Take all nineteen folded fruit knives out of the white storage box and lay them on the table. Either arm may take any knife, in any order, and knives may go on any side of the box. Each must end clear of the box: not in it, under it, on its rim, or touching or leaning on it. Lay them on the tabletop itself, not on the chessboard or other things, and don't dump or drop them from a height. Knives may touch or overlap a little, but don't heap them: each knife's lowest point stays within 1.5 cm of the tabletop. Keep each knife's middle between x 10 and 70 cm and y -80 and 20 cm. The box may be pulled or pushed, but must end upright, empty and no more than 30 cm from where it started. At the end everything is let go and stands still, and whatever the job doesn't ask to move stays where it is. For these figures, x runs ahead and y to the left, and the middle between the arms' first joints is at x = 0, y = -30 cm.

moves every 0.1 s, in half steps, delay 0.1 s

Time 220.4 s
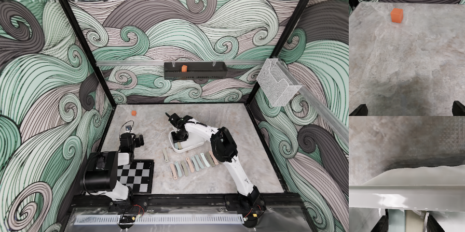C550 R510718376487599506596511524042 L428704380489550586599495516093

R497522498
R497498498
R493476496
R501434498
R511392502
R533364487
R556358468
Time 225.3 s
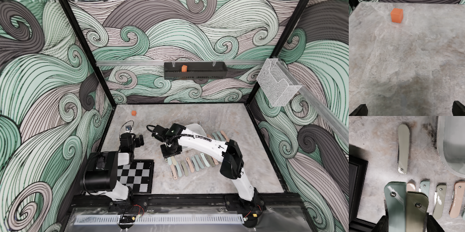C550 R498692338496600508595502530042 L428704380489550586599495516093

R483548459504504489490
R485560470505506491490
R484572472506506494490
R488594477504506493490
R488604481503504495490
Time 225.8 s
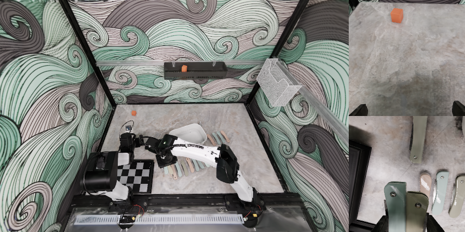C550 R494700329500600507595498530042 L428704380489550586599495516093

R491584492505504496490
R495574501505504499490
R495568504507502500490
R498562503507502500490
R501558503507500497490
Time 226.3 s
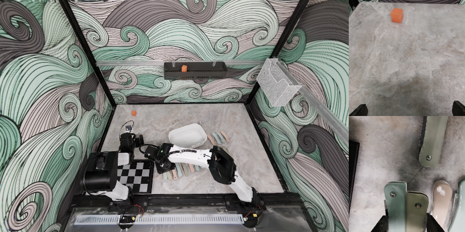C550 R492713327501600507596497529042 L428704380489550586599495516093

R502542501507500497514
R504528500505500496509
R507520500505500496508
R510518499503500495500
R512516500503500495500
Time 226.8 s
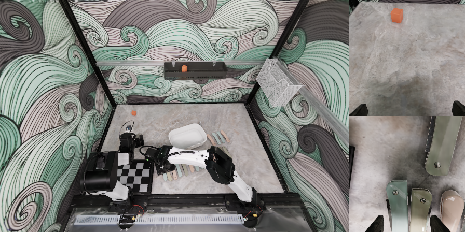C550 R491717327499600508596498529051 L428704380489550586599495516093

R513512498504500493500
R510478499503500495500
R510446499503500495500
R511400502503500495505
R511362502504500498505
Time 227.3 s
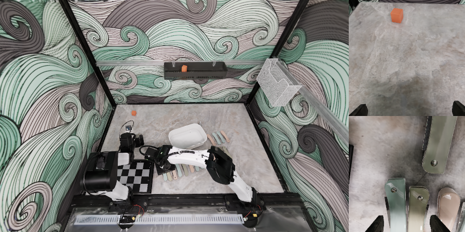C550 R492716327501600508596497529051 L428704380489550586599495516093

R534348513502500497516
R561348523501500494513
R588376532501500491519
R598404543501500491513
R601426545501500491507
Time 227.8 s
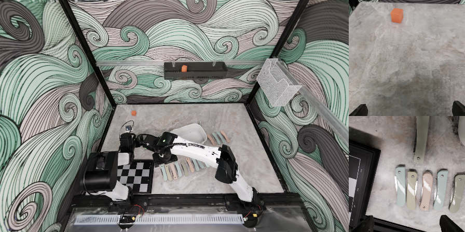C550 R494691331498600509596499528076 L428704380489550586599495516093

R576452529500498493500
R574466528500496493513
R578476533500494493513
R587474541500494496507
R572472536
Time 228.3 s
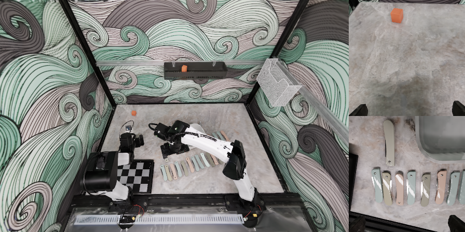C550 R507684340502600509596496527091 L428704380489550586599495516093

R563468531
R553472525502494501500
R552478522500494500500
R548480522
R540482515
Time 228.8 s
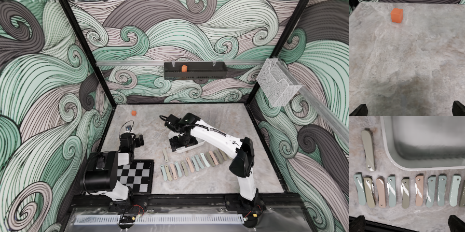C550 R517681347502600510596495527091 L428704380489550586599495516093

R534482506
R529482501
R529482501
R530482504
R529484501
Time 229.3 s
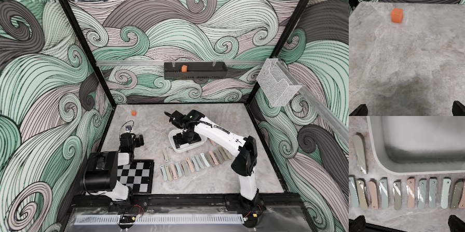C550 R522680351502599510596495528091 L428704380489550586599495516093

R529484501
R528484500
R523484497
R519486492
R515486490
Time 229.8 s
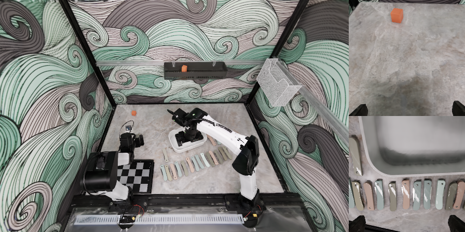C550 R525680353502599510596495528091 L428704380489550586599495516093

R513486489
R512486491
R513486489
R511488493
R509492493
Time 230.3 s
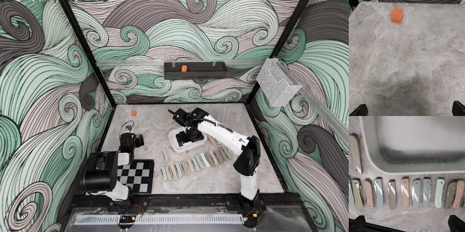C550 R526679352502600510596495529091 L428704380489550586599495516093

R504498498
hold
R500504500
hold
hold
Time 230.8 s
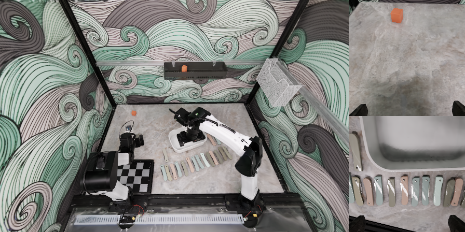C550 R526677352501600509596496529091 L428704380489550586599495516093

hold
hold
hold
hold
hold
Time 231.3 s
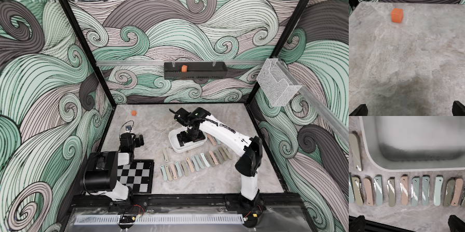C550 R527678352501600509596496529091 L428704380489550586599495516093

hold
hold
hold
hold
hold
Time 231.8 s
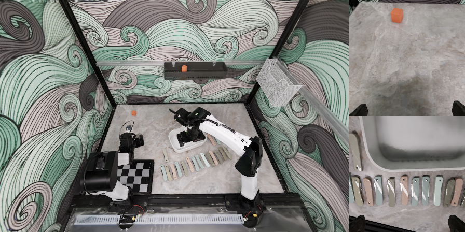C550 R527678352501600509596496529091 L428704380489550586599495516093

done
